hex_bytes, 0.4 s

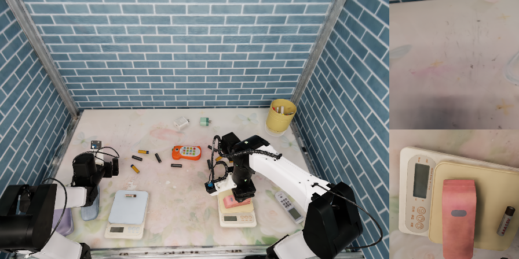R 152 732 360, 1 100 -1, -23 1 97, 61. L -362 774 521, -9 46 88, 99 10 5, 93. Camera 866, 1 75 66, 100 -1 0

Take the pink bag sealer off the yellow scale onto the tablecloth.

7D181A9E07F67F683B5BF800800800800800800000
